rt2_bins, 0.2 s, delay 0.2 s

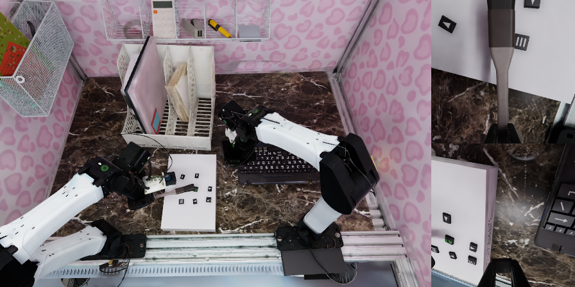R 221 -73 112, -5 29 -96, 8 -95 -29, 15. L 130 176 97, 6 -25 -97, -98 -22 0, 10. Camera -137 -27 875, 50 0 -87, -4 -100 -2

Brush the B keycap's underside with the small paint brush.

0 137 108 126 120 125 125 227 128 128 128 128 129 128 255
